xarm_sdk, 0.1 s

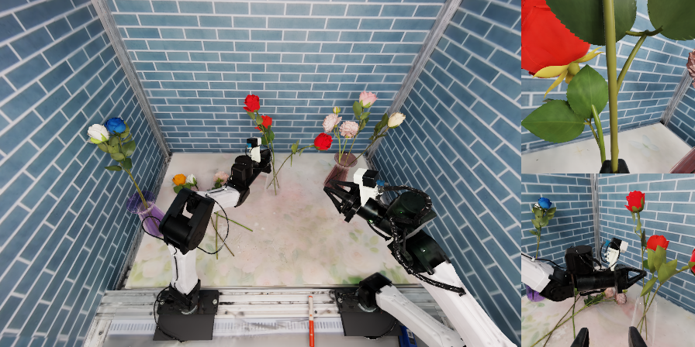R 215 -137 398, 67 74 0, 74 -67 0, 28. L 496 23 269, 84 -54 4, -53 -80 28, 4. Camera -145 73 876, 65 -2 -76, -1 -100 1
right.set_servo_cartesian([214.8, -137.3, 398.4, 3.9, -89.9, -136.3])
right.set_gripper_position(256)
left.set_servo_cartesian([496.1, 22.9, 269.1, 82.0, -73.7, 64.8])
left.set_gripper_position(37)

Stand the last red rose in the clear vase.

right.set_servo_cartesian([214.8, -137.4, 398.5, 6.2, -89.9, -138.6])
right.set_gripper_position(254)
left.set_servo_cartesian([500.5, 25.7, 250.7, 86.1, -73.0, 60.9])
left.set_gripper_position(0)
